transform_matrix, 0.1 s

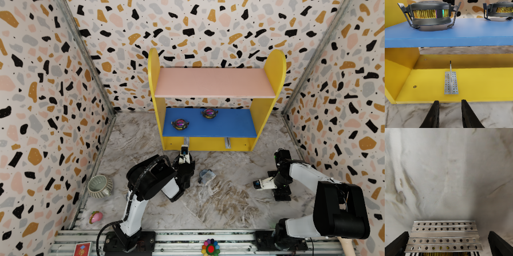R 209 -347 26, 2 -12 -99, 100 -1 2, 94. L 385 90 86, 99 -1 -13, -2 -100 0, 26. Camera -116 65 880, 64 -1 -77, -1 -100 1
right matrix: 0.011 1.000 0.016 0.209 0.992 -0.009 -0.122 -0.347 -0.122 0.017 -0.992 0.026; gripper: 0.094
left matrix: 0.135 -0.015 0.991 0.385 -0.005 -1.000 -0.015 0.090 0.991 -0.003 -0.135 0.086; gripper: 0.026

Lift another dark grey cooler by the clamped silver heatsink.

right matrix: 0.003 1.000 -0.003 0.203 0.993 -0.003 -0.121 -0.347 -0.121 -0.003 -0.993 0.022; gripper: 0.095
left matrix: 0.142 -0.008 0.990 0.381 -0.005 -1.000 -0.008 0.089 0.990 -0.003 -0.142 0.088
